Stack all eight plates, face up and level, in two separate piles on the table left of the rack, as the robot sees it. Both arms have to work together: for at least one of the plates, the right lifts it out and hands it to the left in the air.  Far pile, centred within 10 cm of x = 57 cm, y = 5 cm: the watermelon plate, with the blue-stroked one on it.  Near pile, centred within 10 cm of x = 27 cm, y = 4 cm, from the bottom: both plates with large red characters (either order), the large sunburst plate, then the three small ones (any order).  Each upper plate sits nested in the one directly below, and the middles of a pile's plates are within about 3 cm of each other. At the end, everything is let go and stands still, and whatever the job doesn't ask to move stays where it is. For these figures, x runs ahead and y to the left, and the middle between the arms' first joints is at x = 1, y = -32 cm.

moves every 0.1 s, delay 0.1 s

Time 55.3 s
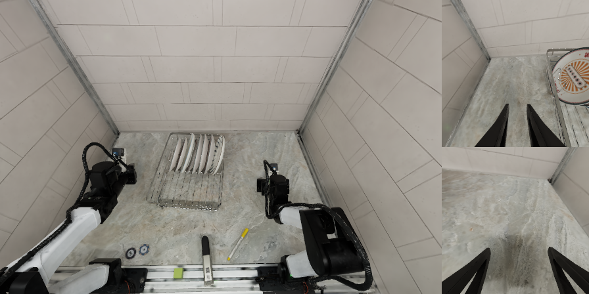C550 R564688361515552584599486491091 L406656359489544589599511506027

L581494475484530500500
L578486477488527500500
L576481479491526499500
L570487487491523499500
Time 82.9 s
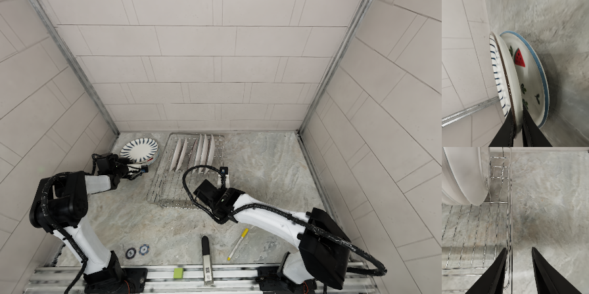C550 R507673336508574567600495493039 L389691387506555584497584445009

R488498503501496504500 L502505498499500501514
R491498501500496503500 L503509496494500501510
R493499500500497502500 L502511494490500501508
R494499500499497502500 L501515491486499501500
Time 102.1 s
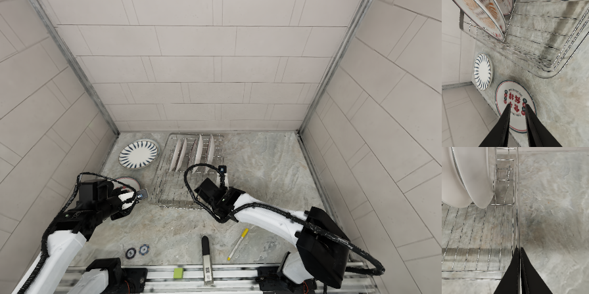C550 R505674339503573568600499497002 L414670328510577563534557425022

L558464532494478469500
L563472534495477466500
L567478538495477464500
L571484542497477462500
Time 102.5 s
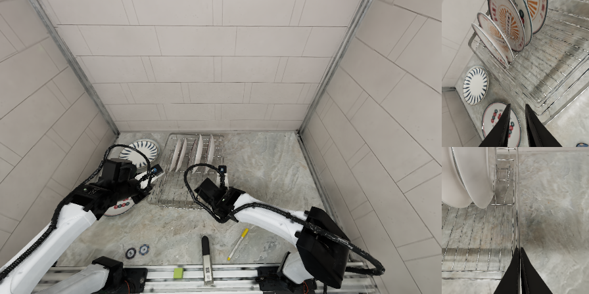C550 R505674339503573568600499497002 L438658339526577559561534429022

L574483547499477461500
L572482551502479462500
L570481554504480464500
L552486551506484473500
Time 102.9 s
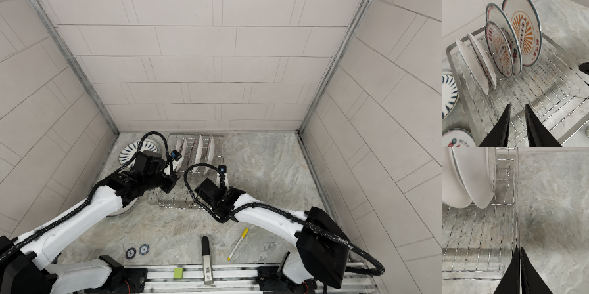C550 R505674339503573568600499497002 L458659347539572557578508438022

L536491545507488482500
L517489532507492489500
L508486522508495493500
L503484515507497495500
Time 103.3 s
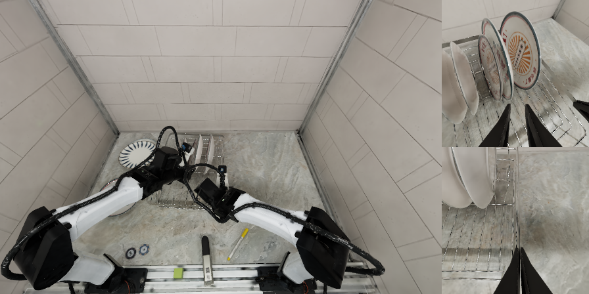C550 R505674339503573568600499497002 L473661358545565562585491448022

L502485513507498497500
L502488511506498498500
L502489511506499498500
L501491509505499499500
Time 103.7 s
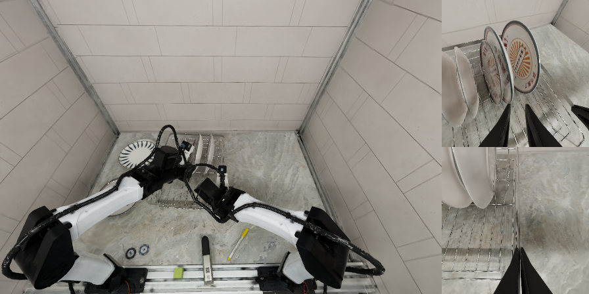C550 R505674339503573568600499497002 L473659359546562564585490449022

L500495506504499500500
L499499504
L499501502
L499503500
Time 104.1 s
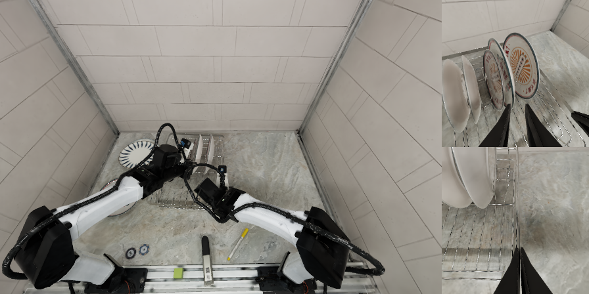C550 R505674339503573568600499497002 L474656361546559567586491449022

L499503499
hold
hold
L500502499
L500502499
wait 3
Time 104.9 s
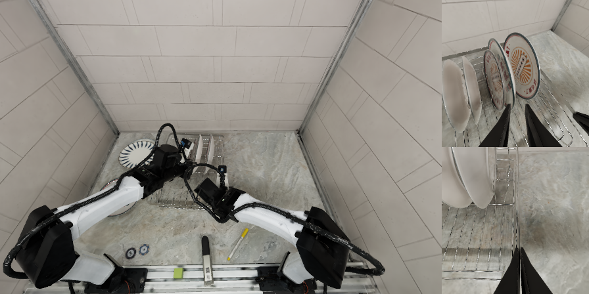C550 R505674339503573568600499497002 L474656362545559567586492449022

L501507505499501499500
L502512511499502499500
L506517517
L510516519
L515508518501502497500
L516501518503502496500
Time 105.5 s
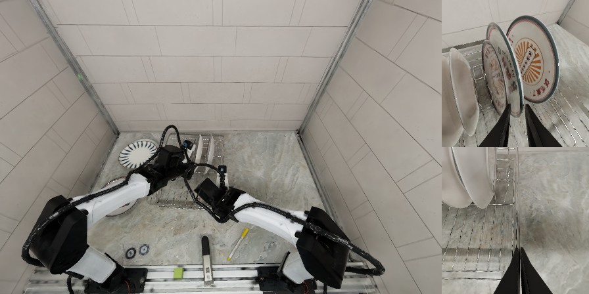C550 R505674339503573568600499497002 L474665366544562565586492450022

L512494513503502496500
L508493509503501497500
L504492505502501498500
L503493504
